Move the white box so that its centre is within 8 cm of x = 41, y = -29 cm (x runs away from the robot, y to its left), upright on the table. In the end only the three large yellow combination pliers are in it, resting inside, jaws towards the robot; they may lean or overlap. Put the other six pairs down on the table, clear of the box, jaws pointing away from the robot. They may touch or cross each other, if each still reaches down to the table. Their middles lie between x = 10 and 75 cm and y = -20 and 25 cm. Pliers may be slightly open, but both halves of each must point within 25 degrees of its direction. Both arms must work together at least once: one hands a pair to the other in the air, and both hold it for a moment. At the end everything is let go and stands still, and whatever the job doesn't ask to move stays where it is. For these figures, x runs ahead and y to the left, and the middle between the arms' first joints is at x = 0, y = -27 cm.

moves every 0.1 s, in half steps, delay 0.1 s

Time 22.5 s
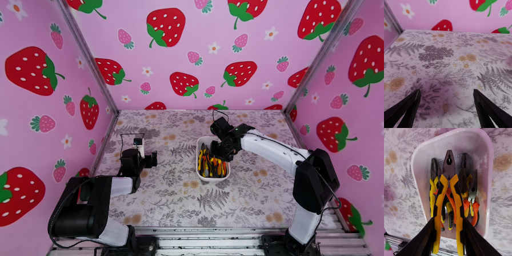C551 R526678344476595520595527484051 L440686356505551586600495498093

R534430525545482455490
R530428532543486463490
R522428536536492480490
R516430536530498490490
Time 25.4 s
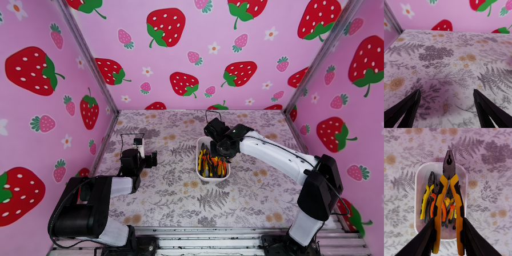C551 R531668346500592540600499501051 L440686356505551586600495498093

R500498506
R500498506
R512500508504492501490
R524500510504484501490
R555506511505464504490
R578510512506446506490
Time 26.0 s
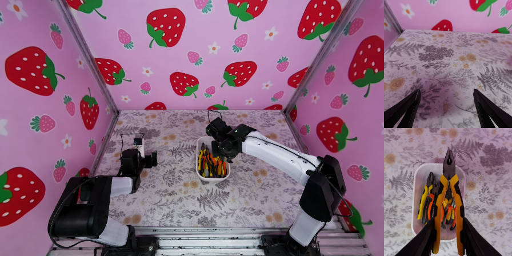C551 R534668346499591541600498505051 L440686356505551586600495498093

R586512512505428510490
R579510516507416513490
R564508518510408516490 L511490499498500499460
R557510513510402516490 L521482500494500500460
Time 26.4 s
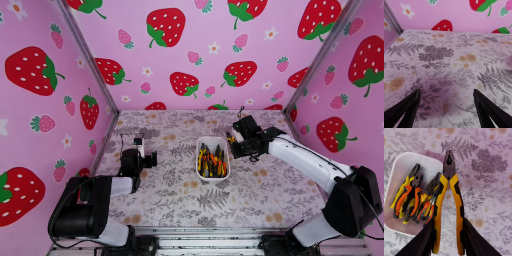C551 R555670347489591539596499529051 L440686356505551586600495498084

R553512510509398518490 L561452500485502500460
R553512506511396518490 L591420503479502500468
R552524499509396519490 L617422501469500499478
R549538496504396520490 L617456488456496499494
